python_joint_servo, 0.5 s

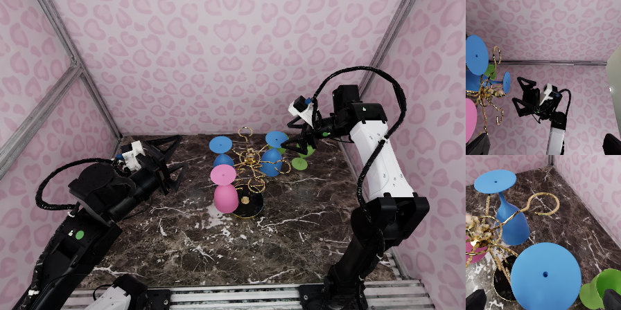R joints -1 104 116 -73 -52 -53, 402 -178 342, 32 78 -54, 92 -38 -2, 93. L joints -29 46 60 -14 11 -90, 251 129 439, 77 -64 -1, 1 0 100, 93. Camera -102 16 858, 64 -2 -77, -3 -100 0
right.servo_j([-0.022, 1.810, 2.029, -1.274, -0.905, -0.929])
right.gripper.move(0.093)
left.servo_j([-0.500, 0.810, 1.055, -0.245, 0.188, -1.569])
left.gripper.move(0.093)

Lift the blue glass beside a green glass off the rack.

right.servo_j([0.053, 1.752, 1.783, -0.966, -0.869, -0.822])
right.gripper.move(0.094)
left.servo_j([-0.527, 0.813, 1.056, -0.243, 0.152, -1.568])
left.gripper.move(0.094)
